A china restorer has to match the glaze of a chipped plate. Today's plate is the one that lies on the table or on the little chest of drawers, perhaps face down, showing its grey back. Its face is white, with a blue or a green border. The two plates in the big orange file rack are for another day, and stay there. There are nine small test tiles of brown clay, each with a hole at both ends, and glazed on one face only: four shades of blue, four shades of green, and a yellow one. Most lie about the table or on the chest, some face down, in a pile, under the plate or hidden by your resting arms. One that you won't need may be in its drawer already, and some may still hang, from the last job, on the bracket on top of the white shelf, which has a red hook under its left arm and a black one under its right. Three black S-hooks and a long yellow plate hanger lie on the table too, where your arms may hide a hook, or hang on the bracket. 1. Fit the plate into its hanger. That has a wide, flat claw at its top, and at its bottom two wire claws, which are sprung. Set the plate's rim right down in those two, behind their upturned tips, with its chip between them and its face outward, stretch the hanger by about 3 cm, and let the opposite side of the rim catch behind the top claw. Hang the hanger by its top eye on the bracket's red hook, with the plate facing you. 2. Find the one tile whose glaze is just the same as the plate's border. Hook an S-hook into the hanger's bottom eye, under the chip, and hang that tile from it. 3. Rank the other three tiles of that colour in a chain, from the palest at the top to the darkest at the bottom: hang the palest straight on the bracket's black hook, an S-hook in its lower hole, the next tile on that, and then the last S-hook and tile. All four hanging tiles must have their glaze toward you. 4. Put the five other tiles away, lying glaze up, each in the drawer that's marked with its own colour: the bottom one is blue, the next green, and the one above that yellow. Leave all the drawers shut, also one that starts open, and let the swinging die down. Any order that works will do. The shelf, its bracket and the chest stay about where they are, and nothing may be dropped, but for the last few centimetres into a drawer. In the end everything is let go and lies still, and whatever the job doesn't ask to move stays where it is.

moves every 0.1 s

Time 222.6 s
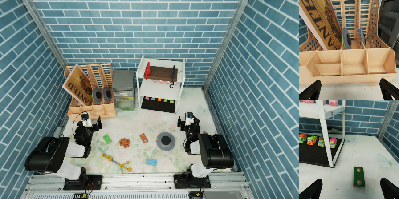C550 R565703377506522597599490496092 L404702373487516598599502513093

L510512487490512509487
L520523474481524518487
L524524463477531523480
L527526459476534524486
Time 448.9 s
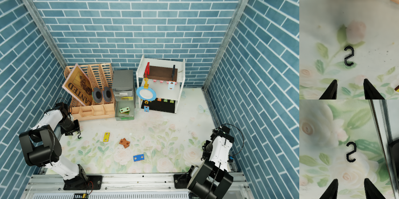C550 R583713314499600499461499408043 L381715346499600503589499546043

L501501495497500499500
L501501497
hold
hold
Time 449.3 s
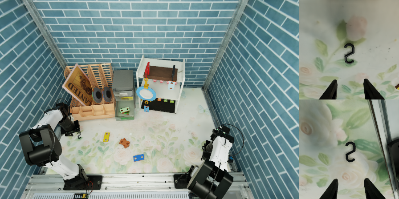C550 R583713313499600499461499408043 L381715345500600500589500546043

hold
hold
L498511504502500501500
L497519506
L497526507503500501500
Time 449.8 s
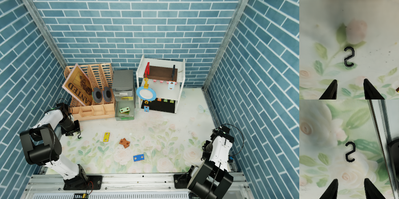C550 R583713313499600499461498408043 L381716346500600501589500546043

L498522503
L499519501
L499516501
L500517499
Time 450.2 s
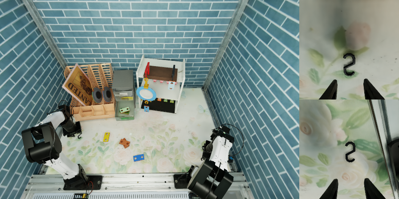C550 R583713313499600499461498408043 L381722347499600502589499546043

L500517498
L500516498
L500513498
L501512496499500500500
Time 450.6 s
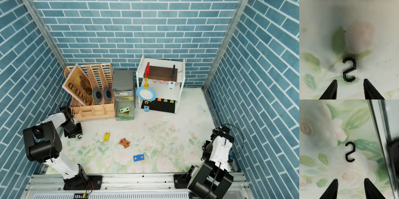C550 R583713313499600499461498408043 L381725347499600503589499546043

L501512495
L502512494
L502511494
L501508495
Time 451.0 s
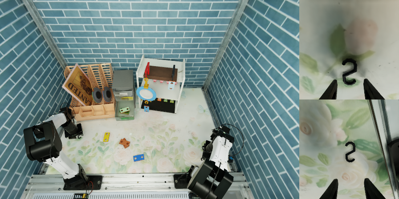C550 R583713313499600499461498408043 L381727347500600502589500546043

L501506497
L501506496
L501506496
L501506496
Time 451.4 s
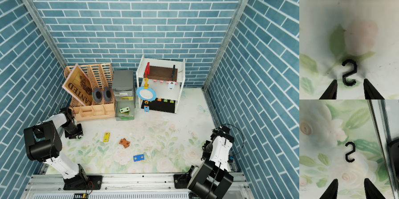C550 R583713313499600498461498408043 L381727347499600502589499546043

L501505497499500499495
L501503498499500499495
L500501499499500500491
L500500500500500500491
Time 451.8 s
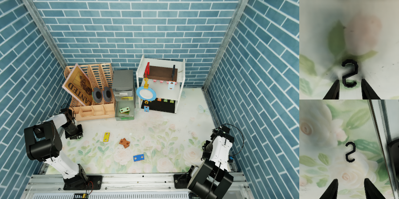C550 R583713313499600499461498408043 L381728346500600501589500546033

L500500500500500500491
L500500500500500500491
L500500499500500500491
L500500499500500500491
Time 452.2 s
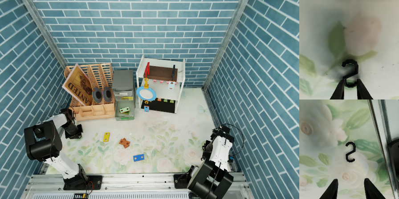C550 R583713313499600499461498408043 L381728346500600501589500546021

L500500499500500500491
L500500499500500500491
L500500499500500500495
L500500499500500500495
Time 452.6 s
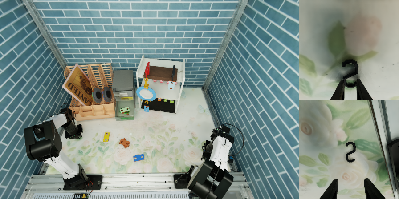C550 R583713313499600499461498408043 L381728346500600501589500546020

L500500499500500500495
L500500499500500500506
hold
hold
R502512502501500498500
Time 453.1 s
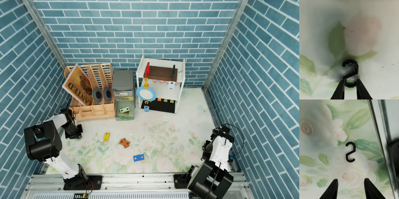C550 R584713314499600499461499408043 L381728346500600501589500546021

R504521504502500497500
R504527503502500497500
R502527500
R501522500501501499500
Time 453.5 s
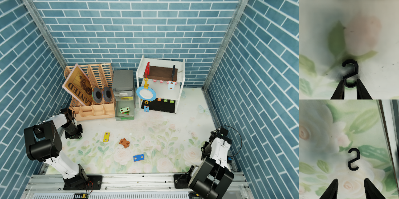C550 R585720314502600500461501408043 L381728346500600502589499546021

R500519499
R499517498499500500500
R498516497
R498513497
